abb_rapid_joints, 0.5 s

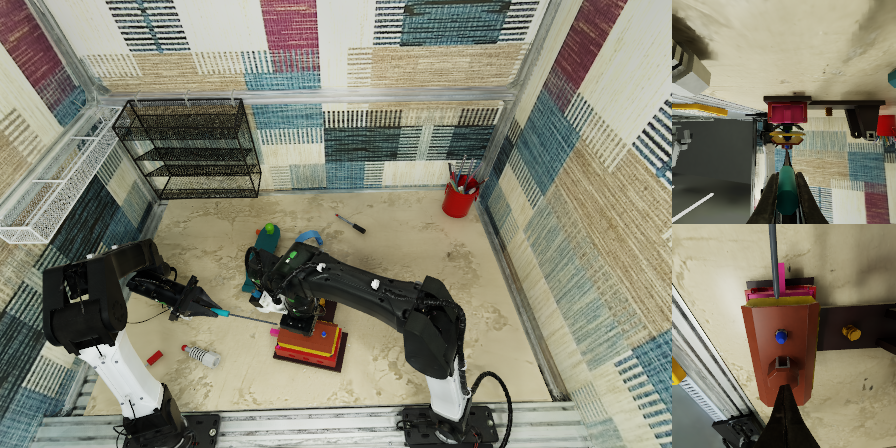R joints 60 109 99 -78 1 -14, 190 9 147, 1 2 -100, 96 -28 0, 0. L joints 15 110 68 -87 50 -42, 243 235 111, -21 -84 -50, 97 -24 0, 13. Camera -122 -65 881, 63 0 -77, -3 -100 -2
T_ROB_R: MoveAbsJ [59.8,108.8,98.6,-77.9,0.9,-14.3], vmax, fine, tool0;
T_ROB_R: g_MoveTo 0.0;
T_ROB_L: MoveAbsJ [14.6,110.3,67.9,-87.0,49.8,-42.0], vmax, fine, tool0;
T_ROB_L: g_MoveTo 13.3;

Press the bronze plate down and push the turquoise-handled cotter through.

T_ROB_R: MoveAbsJ [59.8,108.9,97.9,-78.0,0.7,-14.4], vmax, fine, tool0;
T_ROB_L: g_MoveTo 0.0;
